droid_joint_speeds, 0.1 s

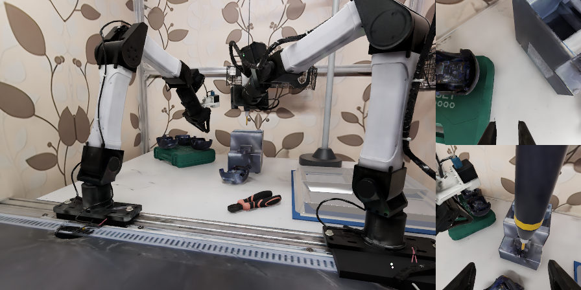R joints 50 89 65 0 28 12, 357 6 257, 87 33 -36, 34 -94 -2, 70. L joints -14 106 85 -34 5 20, 469 176 161, 55 -24 -80, -54 -83 -12, 19. Camera -508 -114 287, 96 23 -18, 24 -97 0

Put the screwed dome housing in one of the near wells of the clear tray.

[0.19, 0.39, 0.45, -0.77, 0.38, 0.72, 0.28, 0.07, 0.63, 0.89, -0.44, -0.06, 0.14, 0.80]
